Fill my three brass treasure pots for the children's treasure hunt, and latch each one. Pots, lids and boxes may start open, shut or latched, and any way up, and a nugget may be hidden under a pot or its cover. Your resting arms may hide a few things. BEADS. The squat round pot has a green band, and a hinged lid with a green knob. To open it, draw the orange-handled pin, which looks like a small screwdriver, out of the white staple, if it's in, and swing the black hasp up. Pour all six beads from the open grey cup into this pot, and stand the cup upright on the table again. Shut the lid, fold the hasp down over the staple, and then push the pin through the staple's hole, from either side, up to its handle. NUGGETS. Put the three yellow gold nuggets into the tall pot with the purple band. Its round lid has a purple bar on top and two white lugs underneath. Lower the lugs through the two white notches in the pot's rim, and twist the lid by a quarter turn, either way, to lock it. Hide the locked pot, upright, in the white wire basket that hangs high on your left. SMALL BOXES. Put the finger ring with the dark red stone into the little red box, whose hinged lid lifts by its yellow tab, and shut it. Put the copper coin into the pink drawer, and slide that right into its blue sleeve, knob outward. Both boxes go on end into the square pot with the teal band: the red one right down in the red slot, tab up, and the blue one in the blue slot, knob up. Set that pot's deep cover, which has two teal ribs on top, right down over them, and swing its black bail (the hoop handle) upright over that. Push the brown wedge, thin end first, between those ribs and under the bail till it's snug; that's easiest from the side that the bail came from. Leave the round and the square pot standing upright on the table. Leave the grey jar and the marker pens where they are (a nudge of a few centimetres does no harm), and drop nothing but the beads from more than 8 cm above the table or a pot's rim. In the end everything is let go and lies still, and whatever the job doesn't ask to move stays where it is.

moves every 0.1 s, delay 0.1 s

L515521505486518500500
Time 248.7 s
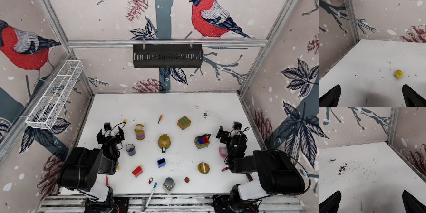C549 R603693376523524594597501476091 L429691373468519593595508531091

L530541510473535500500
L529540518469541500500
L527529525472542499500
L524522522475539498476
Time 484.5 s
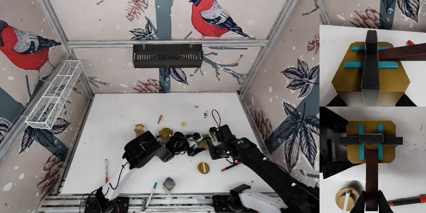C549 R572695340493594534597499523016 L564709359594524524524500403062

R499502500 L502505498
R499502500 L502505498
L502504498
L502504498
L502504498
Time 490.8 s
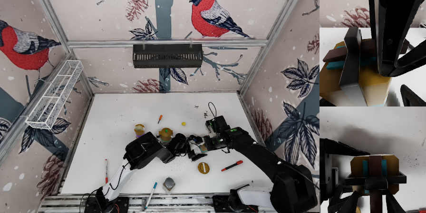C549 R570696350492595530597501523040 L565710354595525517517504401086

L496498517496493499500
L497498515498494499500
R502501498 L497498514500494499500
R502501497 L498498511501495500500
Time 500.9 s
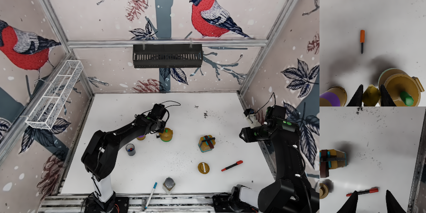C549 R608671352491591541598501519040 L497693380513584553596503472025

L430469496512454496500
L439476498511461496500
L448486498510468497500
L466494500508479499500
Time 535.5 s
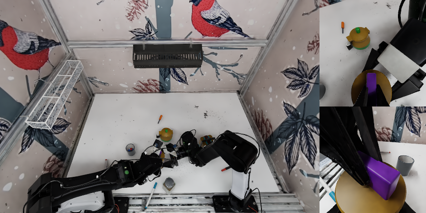C549 R498697329405517476475502597058 L500683330538563568587501450013

L499511500
L500507500499500501490
L500503500499500501504
L500503500
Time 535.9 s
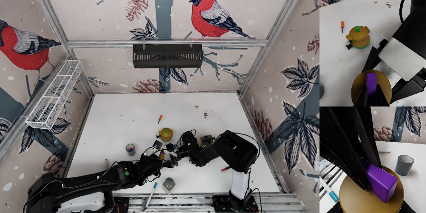C549 R498697329405517476476502597058 L500685331538562568587502450013

L500503499
L501503499499500501490
L501503499
L500503499499500501504
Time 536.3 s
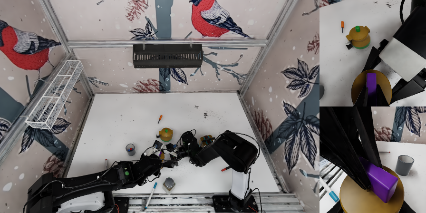C549 R498697329405517476476502597058 L500685331538562568587501450013

L500503499
L500503499
L500503499
L499502499
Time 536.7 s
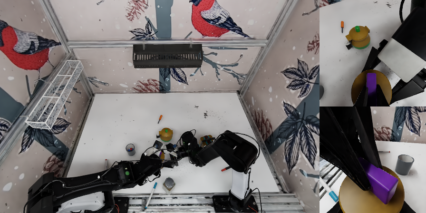C549 R498697329405518476476502597058 L500685331538562568587502450013

R499498500
R499498500
R499498500
R499498500
R499498500 L499501499499500501490
R499498500 L499501499499500501504
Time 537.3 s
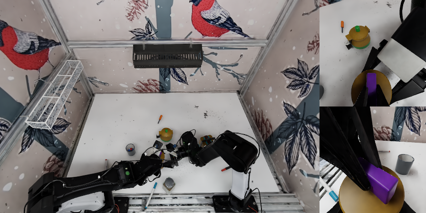C549 R498697329405518476476502597058 L500685331538562568587502450013

R499498500
R499498500
L500501499500500501490
hold
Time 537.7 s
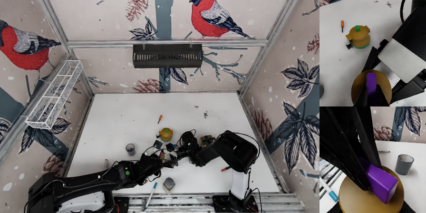C549 R498697329405518476476502597058 L500685331538563568587501451013

L507502491499521502504
L514503483499541503500
L513503481500550503500
L511503479501553502500
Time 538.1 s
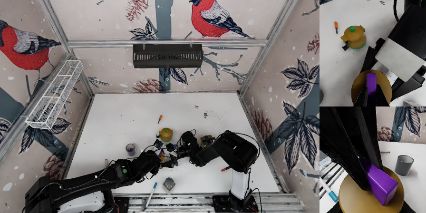C549 R498697330404517476476501597058 L500684331546564561579501439013

R501503498 L509506478503554503500
R501503499 L507507477503553502500
R501503499 L505508477503551502500
R501503499 L502508478502549502500
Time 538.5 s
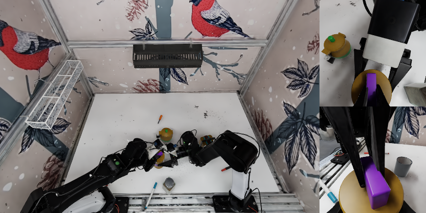C549 R498696330404517476476500597058 L500684331566564539549502413013

R500502499 L499507477501548503500
L497508477501548503500
L495507477501548502500
L493506477501547502500
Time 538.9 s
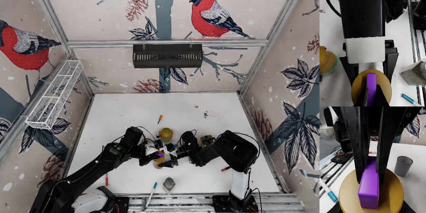C549 R498697330404517476476500597058 L500685330574566510512501401013

L492505477500546501500
L491504478500544501500
L495503488500539500500
L499502497501534500500
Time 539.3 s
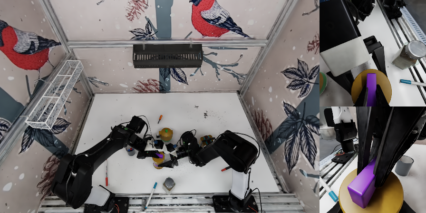C549 R498697329405517476475501597058 L500685330571567479472500404013

L499502496501524499500
L498502495502515499500
R498499498 L497501493503508499524
L498501495502505499524
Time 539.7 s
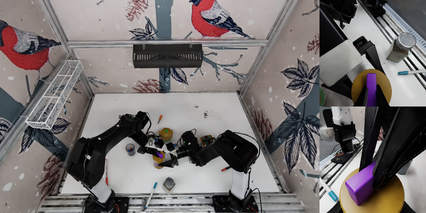C549 R498697330404518476476503597058 L500685331566567464453499412016

L499501497502504499516
L500501498
L500501498
hold
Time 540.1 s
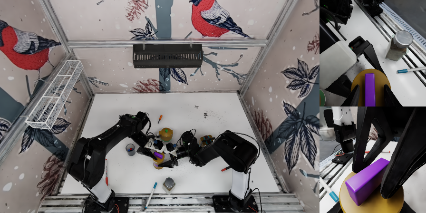C549 R498697330405518476476503597058 L500685330565567464450502414036

hold
hold
hold
hold
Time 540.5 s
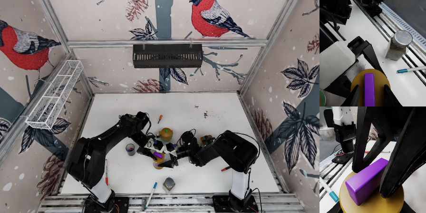C549 R498697330405518476476503597058 L500685330565567463449502414036

R500504501502500501490 L494493502499500500523
R500509501503500502490 L488486504498501499523
R500514501502500501490 L488482517501496494535
R501521499 L490480530505491488524
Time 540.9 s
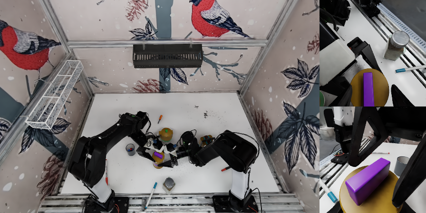C549 R498697330404516476476499597058 L499684331564566462448501415063

R502521499498500498490 L490494523502484482515
R502519498498500498490 L492505513499479477500
R502514498498500498490 L492515502496477475500
R503511498498500498490 L495511502498476475500
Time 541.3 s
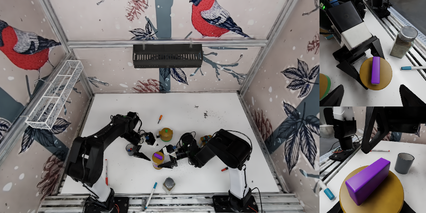C549 R498701330404516476476499597058 L493688334576558471462502407083

R503509498498500498490 L496507500499479478500
R503510498498500498490 L495507495498481481500
R503510498497500497523 L498499499499488485500
R503510498497500497523 L501492505502493489500
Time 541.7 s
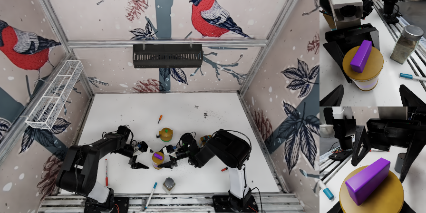C549 R498701330404516476476498597060 L489696328587546483483497402083

R503510498497500497517 L504485512505496491500
R503511498496500497500 L503486509504497492500
R503510497496500497500 L502487506503498493500
R502508497497500497500 L501488504503498494500
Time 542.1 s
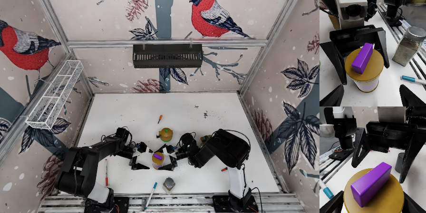C549 R498702330404516476475499597080 L490696330590542487486499401083

R502504498 L501490502502498495500
R502504498 L500493501501499497500
R502503499 L500497500
R501502498
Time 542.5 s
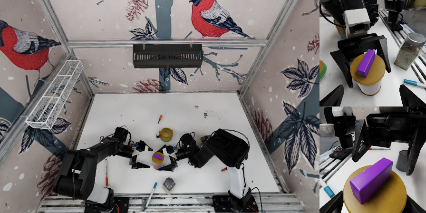C549 R498703330405517475475500597080 L490693331592538489488502401083

R501501499
hold
hold
hold
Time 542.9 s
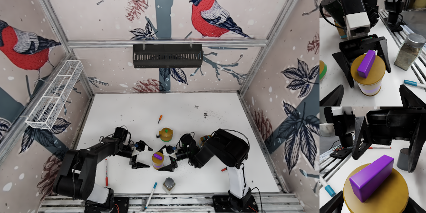C549 R498704329405518475475502597080 L490693331592538489488502401083

hold
R500498500
R500498501
R500498501
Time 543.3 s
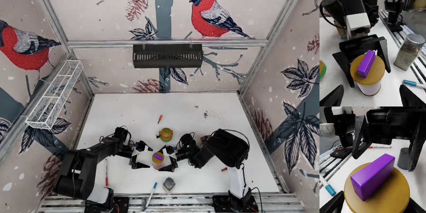C549 R498704329405518475475502597080 L490693330592538489488501401083

R499497501
R499497501
R509497502497500498500
R520496504494500495500
R528487506491504492500
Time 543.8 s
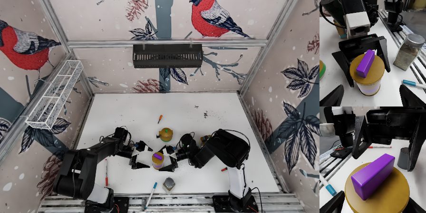C549 R499703330405519475476503597080 L490693330592538489488501401083

R531481506489507490500
R529471499489509488500 L508505509501498499500
R527466494489510487500 L517509516501496497500
R533474495489514485500 L523513513500496497500
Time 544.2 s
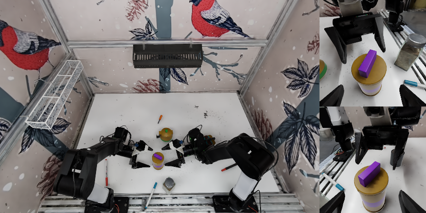C549 R508692332404522482483507598080 L491694332592538490489501401083

R540486498487517482500 L526515505499498497500
R549503503484521479500 L524513497498500499500
R554511504482522478500 L523512492498501500500
R557514504481523478500 L515509493
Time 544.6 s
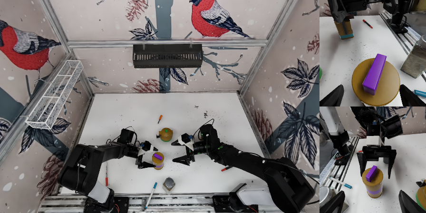C549 R520679333405531497501512599080 L498698332593535489489499401083

R559512504482523478500 L508506496
R560507505483524478500 L503504501
R562500507485525478500 L501504500
R568497510486527478500 L501505499
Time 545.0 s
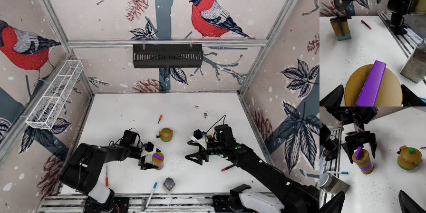C549 R538679336414549516530522593080 L501699332593535488488498401083

R573496511485528477500 L501505498
R578498512484530477500 L501504498
R580499510484530477500 L501503498
R581503509483531477500
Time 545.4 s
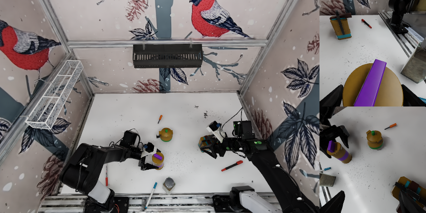C549 R561674343434566537562520576080 L501700331593535489489498401083

R582504509483532478500
R583503509483532478500
R584501509483532478500
R579498512485529481500
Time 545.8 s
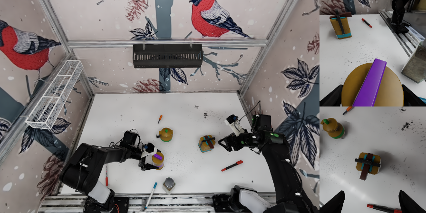C549 R586673348465582545588512547080 L501700331593536489489498401083

R574496514487527484500
R549498508490519490500
R527499503493511494500
R510501498495506497500
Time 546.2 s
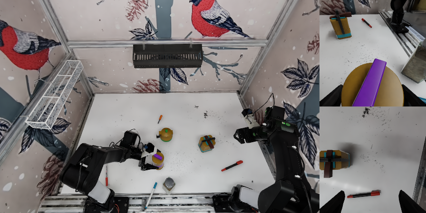C549 R606672353488590543597501524080 L501700331593536489489498401083

R505500499497504499500
R504499500498503499500
R503499501498503500500
R503499501
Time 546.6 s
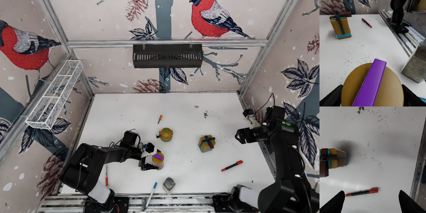C549 R607672352491591541598500521080 L501700331593536489489498401083

R502499501
hold
hold
L500500500500500500491
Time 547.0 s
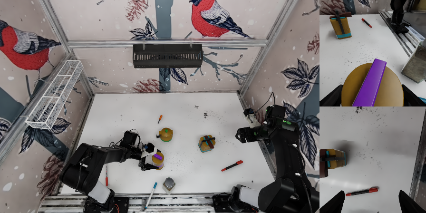C549 R608672352492591540598500519080 L501700331593536489489498401083

L500500500500500500491
L500500500500500500482
L500500500500500500482
L500500500500500500482
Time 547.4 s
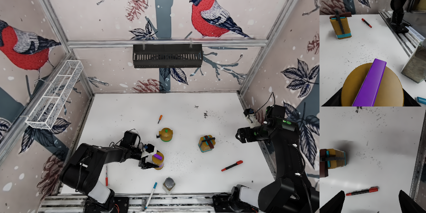C549 R608672352492591540598501519080 L501700331593536489489498401065

L500499500500500500488
L500499500500500500490
L500500500500500500491
L500500500500500500491
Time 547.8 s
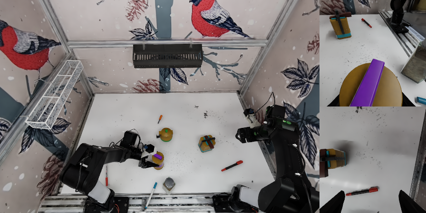C549 R608672352492591540598500519080 L501700331593536489489498401059

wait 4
L498482502495496502490
L496464504490493504490
L485445517491481503490
L476431532496471501490
L465431541498463501490
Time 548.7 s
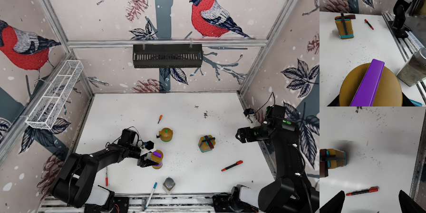C549 R608672352492591540598500519080 L499691332592539496499492400059

L459434546498458501490
L455434546497456501490
L452433545498455501490
L447430540500454501490
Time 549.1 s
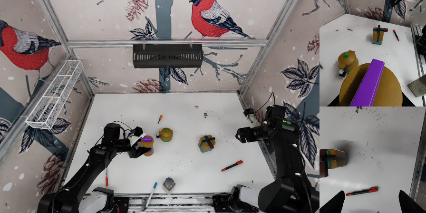C549 R608672352492591540598500519080 L486672343586541532538492408059

L442428536502453501490
L436427530503451502490
L433426527504450502490
L429425523505449502490
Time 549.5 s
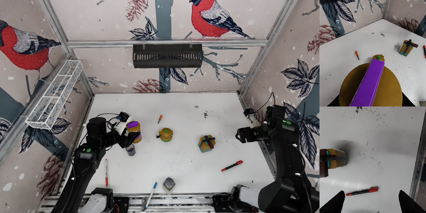C549 R608672352492591540598500519080 L470654351562543565574493434059

L426424520505448503490
L423424514506446503490
L422424509507446503490
L421427504507445503490
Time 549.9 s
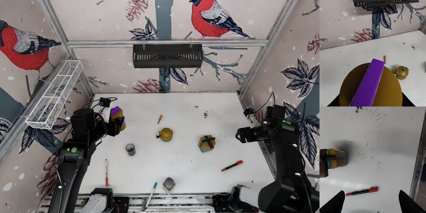C549 R608672352492591540598500519080 L452634356525545586596497474059

L421428499508445503490
L422429496510445503490
L424430494512446503490
L425441491512446503490
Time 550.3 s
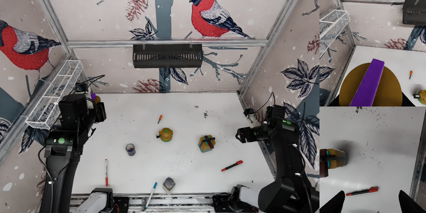C549 R608672352492591540598500519080 L432617357480545587598501522059

L425452489511446503490
L424467484509446503490
L424475481508445503490
L426475484509448504490
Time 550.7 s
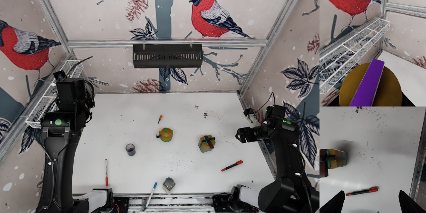C549 R608672352492591540598500519080 L414609357442544569578503563059

L430472490510452505490
L433471497511461506490
L436472501511468506490
L445477499510478506490
